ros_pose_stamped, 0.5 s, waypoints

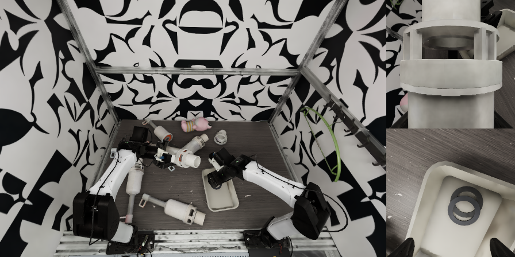R 252 -97 106, 20 20 -96, 45 -89 -9, 80. L 314 114 234, 12 -88 -45, -77 20 -61, 72. Camera -91 66 900, 65 -5 -76, -3 -100 4
right_pose: {position: {x: 0.2522, y: -0.0967, z: 0.1059}, orientation: {x: -0.964, y: -0.225, z: -0.121, w: 0.075}}
right_gripper: {position: 0.0797}
left_pose: {position: {x: 0.3135, y: 0.1140, z: 0.2341}, orientation: {x: 0.394, y: -0.755, z: 0.493, w: 0.177}}
left_gripper: {position: 0.0720}

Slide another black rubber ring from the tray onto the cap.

right_pose: {position: {x: 0.2580, y: -0.1064, z: 0.0689}, orientation: {x: -0.982, y: -0.156, z: -0.103, w: 0.026}}
right_gripper: {position: 0.0804}
left_pose: {position: {x: 0.3114, y: 0.1160, z: 0.2327}, orientation: {x: 0.399, y: -0.753, z: 0.491, w: 0.181}}
left_gripper: {position: 0.0574}
